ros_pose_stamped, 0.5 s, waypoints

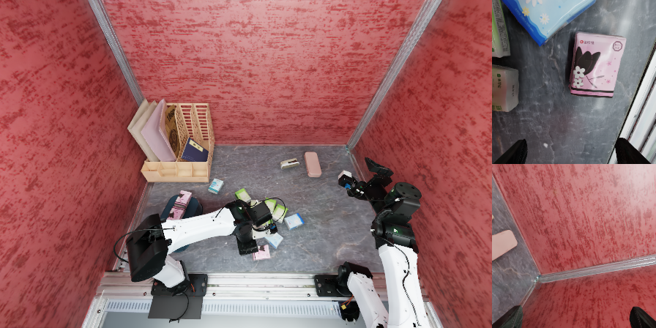R 300 -332 340, 99 6 -11, 13 -29 95, 82. L 132 52 96, 2 -12 -99, -98 -21 1, 68. Camera -120 59 879, 63 0 -77, 1 -100 0
right_pose: {position: {x: 0.3004, y: -0.3317, z: 0.3402}, orientation: {x: 0.587, y: 0.461, z: 0.548, w: 0.378}}
right_gripper: {position: 0.0822}
left_pose: {position: {x: 0.1323, y: 0.0516, z: 0.0964}, orientation: {x: 0.778, y: -0.626, z: 0.045, w: 0.041}}
left_gripper: {position: 0.0683}

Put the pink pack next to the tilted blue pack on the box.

right_pose: {position: {x: 0.3004, y: -0.3317, z: 0.3401}, orientation: {x: 0.587, y: 0.461, z: 0.548, w: 0.377}}
left_pose: {position: {x: 0.1142, y: 0.0078, z: 0.0883}, orientation: {x: 0.739, y: -0.671, z: 0.045, w: 0.044}}
left_gripper: {position: 0.0694}
